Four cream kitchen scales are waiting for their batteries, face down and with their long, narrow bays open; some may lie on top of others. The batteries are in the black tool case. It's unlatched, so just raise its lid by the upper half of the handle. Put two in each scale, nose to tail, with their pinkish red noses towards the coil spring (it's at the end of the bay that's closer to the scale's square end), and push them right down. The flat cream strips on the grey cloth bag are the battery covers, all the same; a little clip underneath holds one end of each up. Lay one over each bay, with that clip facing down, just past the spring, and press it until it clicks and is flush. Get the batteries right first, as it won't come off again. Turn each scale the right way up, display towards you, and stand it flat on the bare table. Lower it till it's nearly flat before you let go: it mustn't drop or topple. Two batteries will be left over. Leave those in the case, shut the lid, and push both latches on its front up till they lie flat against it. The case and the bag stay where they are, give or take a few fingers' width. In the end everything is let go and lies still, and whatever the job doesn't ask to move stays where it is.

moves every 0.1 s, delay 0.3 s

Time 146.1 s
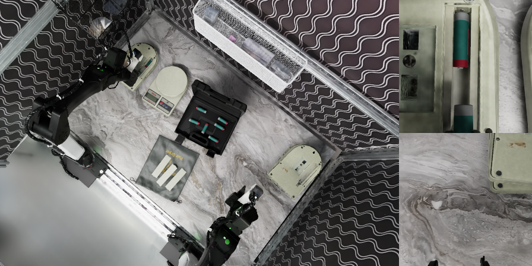C584 R549738219543571556578501438030 L429764350527589537579502439014

L507490513507501497500
L505492510505501498500
L503494506504500499500
L502496504
L501497502
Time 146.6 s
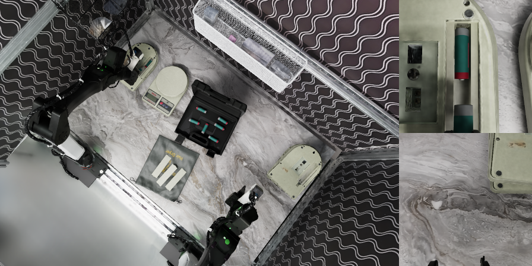C584 R549738219543571556578501438030 L430762352529586541578503438014

hold
hold
hold
L501504502500500500500
L502509505501500499500
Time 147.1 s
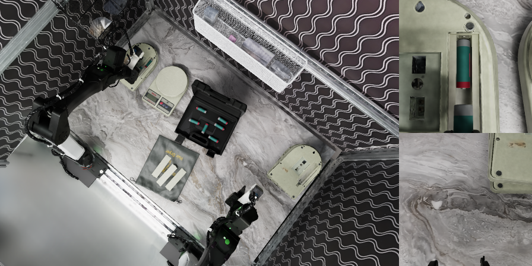C584 R549738219543571556578501438030 L431761354530585543578504438014

L503513505
L503517503
L501519499499500501500
L499520496497500501500
L497519495497500502500
L496517494496500502500
L497515493497500502500
